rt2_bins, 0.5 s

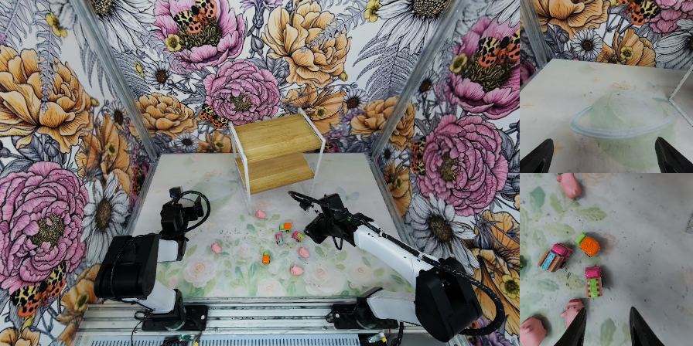R 272 -156 98, 39 32 -86, 65 -76 1, 43. L 389 319 119, 96 4 -27, 6 -100 7, 90. Camera -126 42 893, 64 -1 -77, -1 -100 1

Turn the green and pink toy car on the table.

0 126 136 120 119 140 144 137 128 128 128 128 128 128 0
